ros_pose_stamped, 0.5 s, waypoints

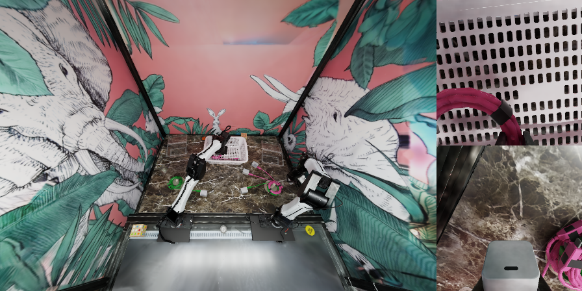R 244 -457 85, 1 0 -100, -55 83 -1, 34. L 482 27 61, 28 -5 -96, -14 -99 1, 15. Camera -119 63 900, 63 -1 -77, 0 -100 2
right_pose: {position: {x: 0.2440, y: -0.4566, z: 0.0850}, orientation: {x: -0.289, y: 0.957, z: -0.001, w: 0.004}}
right_gripper: {position: 0.0338}
left_pose: {position: {x: 0.4817, y: 0.0267, z: 0.0614}, orientation: {x: 0.987, y: -0.068, z: 0.142, w: 0.013}}
left_gripper: {position: 0.0146}

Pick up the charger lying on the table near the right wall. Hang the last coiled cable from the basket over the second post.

right_pose: {position: {x: 0.2398, y: -0.4382, z: 0.1195}, orientation: {x: -0.390, y: 0.921, z: -0.025, w: 0.003}}
right_gripper: {position: 0.0181}
left_pose: {position: {x: 0.4643, y: 0.0439, z: 0.1488}, orientation: {x: 0.987, y: -0.054, z: 0.153, w: 0.017}}
left_gripper: {position: 0.0000}
